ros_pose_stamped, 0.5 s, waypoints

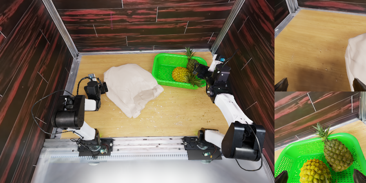R 379 -327 231, 95 2 -31, -10 -93 -36, 88. L 381 333 75, 87 20 -45, 23 -97 1, 90. Camera -179 42 884, 52 2 -85, -1 -100 -3
right_pose: {position: {x: 0.3786, y: -0.3271, z: 0.2315}, orientation: {x: -0.796, y: 0.150, z: -0.573, w: 0.120}}
right_gripper: {position: 0.0879}
left_pose: {position: {x: 0.3806, y: 0.3335, z: 0.0755}, orientation: {x: -0.844, y: -0.101, z: -0.524, w: 0.054}}
left_gripper: {position: 0.0898}

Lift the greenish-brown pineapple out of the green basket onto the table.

right_pose: {position: {x: 0.5153, y: -0.3085, z: 0.2048}, orientation: {x: -0.909, y: 0.059, z: -0.410, w: -0.038}}
right_gripper: {position: 0.0823}
